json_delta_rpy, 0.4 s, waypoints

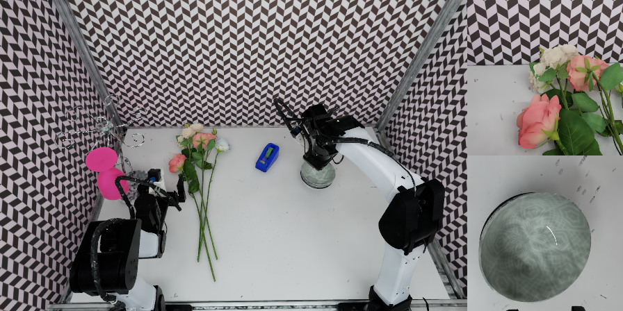R 422 -195 176, 36 -18 -92, 59 -72 37, 27. L 384 304 135, 99 -5 -14, -5 -100 1, 93. Camera -111 82 873, 62 0 -78, -1 -100 -1

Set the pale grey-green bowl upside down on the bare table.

{"right": {"position": {"x": -19.9, "y": -6.9, "z": -5.3}, "rotation": {"roll": -5.0, "pitch": 8.0, "yaw": 1.4}, "grip": 0.28}}
